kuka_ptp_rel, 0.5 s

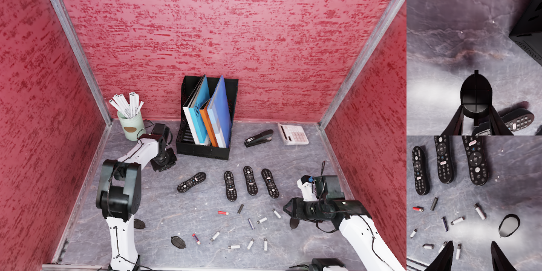R joints 1 55 38 -51 -17 11, 211 -254 115, 36 29 -88, -5 -94 -33, 47. L joints -9 117 87 -46 7 -34, 432 218 58, 21 -15 -96, 39 -89 23, 32. Camera -111 81 910, 65 -1 -76, -1 -100 1

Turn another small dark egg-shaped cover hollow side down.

R: PTP_REL {A1 3.91, A2 2.15, A3 -4.51, A4 22.38, A5 -16.10, A6 -7.84}
R: GRIP(52.2)
L: PTP_REL {A1 -1.87, A2 -13.94, A3 -21.57, A4 23.95, A5 13.03, A6 11.79}
L: GRIP(0.0)
